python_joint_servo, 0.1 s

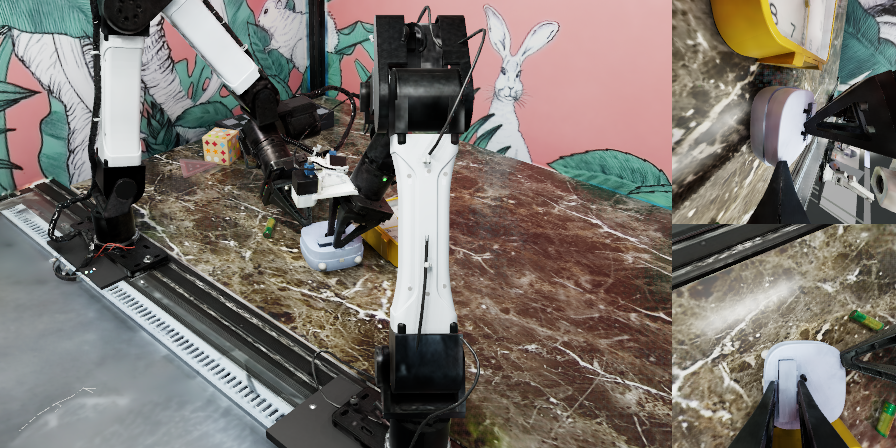R joints 44 117 85 -61 -27 -111, 212 11 51, -34 30 -89, 46 88 12, 21. L joints -16 100 46 -31 55 -4, 218 91 48, -21 -80 -56, -17 -53 83, 0. Camera -406 -567 579, 62 59 -51, 69 -73 0
right.servo_j([0.776, 2.036, 1.488, -1.059, -0.469, -1.932])
right.gripper.move(0.021)
left.servo_j([-0.276, 1.746, 0.803, -0.540, 0.963, -0.077])
left.gripper.move(0.000)

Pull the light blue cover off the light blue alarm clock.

right.servo_j([0.776, 2.039, 1.479, -1.057, -0.447, -1.930])
right.gripper.move(0.015)
left.servo_j([-0.276, 1.751, 0.807, -0.557, 0.934, -0.072])
